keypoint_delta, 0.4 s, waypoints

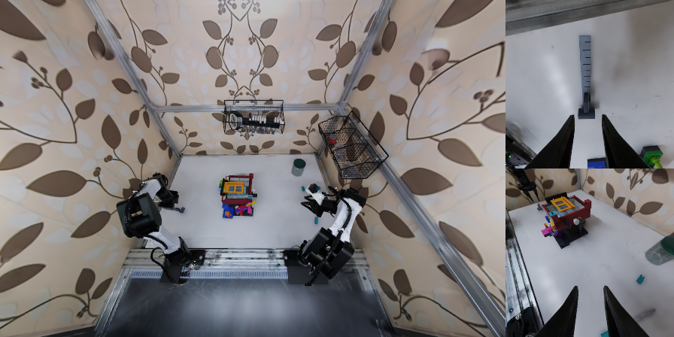R 245 683 353, -65 56 51, 62 1 79, 34. L -488 832 409, 0 100 1, 17 -1 99, 36. Camera 896, -2 77 64, 100 2 0

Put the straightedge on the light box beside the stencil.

R500500500497500497503500504 L503542496500501501498499493
